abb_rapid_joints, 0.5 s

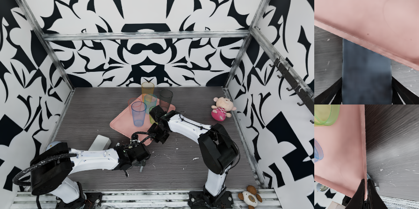R joints 38 103 72 -43 -16 72, 280 -35 75, 4 38 -92, -53 -77 -34, 4. L joints -63 93 46 -25 -24 -51, 208 59 26, 49 -5 -87, -11 -99 -1, 80. Camera -124 -57 883, 62 0 -78, -1 -100 0
T_ROB_R: MoveAbsJ [37.7,103.2,72.3,-43.5,-15.7,72.1], vmax, fine, tool0;
T_ROB_R: g_MoveTo 4.4;
T_ROB_L: MoveAbsJ [-62.5,93.1,46.3,-25.0,-23.9,-51.2], vmax, fine, tool0;
T_ROB_L: g_MoveTo 80.4;

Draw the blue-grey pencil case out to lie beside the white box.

T_ROB_R: g_MoveTo 0.0;
T_ROB_L: MoveAbsJ [-65.9,65.2,25.6,-33.8,-25.6,-54.9], vmax, fine, tool0;
T_ROB_L: g_MoveTo 74.1;
